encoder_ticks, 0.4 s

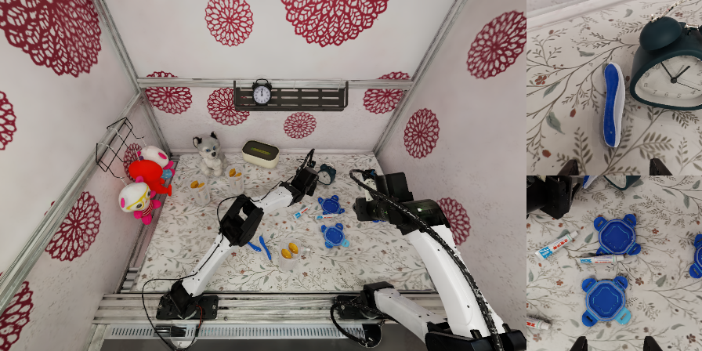R joints 8 60 69 -67 2 4, 247 -270 263, 57 4 -82, 8 -100 0, 32. L joints -47 149 121 -8 -15 -11, 504 -158 75, 74 -38 -56, -46 -89 0, 45. Camera -130 53 879, 64 0 -77, 0 -100 0
2137,2726,2835,1280,2073,2097,32,1518,3746,3426,1955,1876,1922,45

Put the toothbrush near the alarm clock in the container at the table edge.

2137,2726,2835,1280,2073,2097,32,1518,3753,3433,1950,1876,1921,45
